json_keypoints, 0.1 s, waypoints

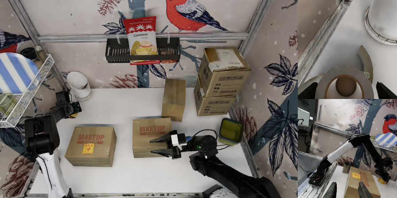R 160 -64 313, -10 98 17, 97 6 25, 29. L 557 442 46, 61 27 -75, 39 -92 -1, 80. Camera -116 -43 909, 65 -2 -76, -4 -100 -1
{"right": {"points": [172.4, -182.1, 292.2, 136.2, -65.9, 306.6, 183.8, -63.0, 318.8]}, "left": {"points": [483.7, 410.2, 136.3, 576.2, 396.3, 46.0, 537.0, 488.3, 47.0]}}

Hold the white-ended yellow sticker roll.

{"right": {"points": [172.5, -182.2, 292.9, 135.6, -66.1, 306.9, 183.9, -63.0, 319.3]}, "left": {"points": [480.4, 412.0, 132.1, 571.4, 396.9, 41.1, 533.9, 487.2, 41.1]}}
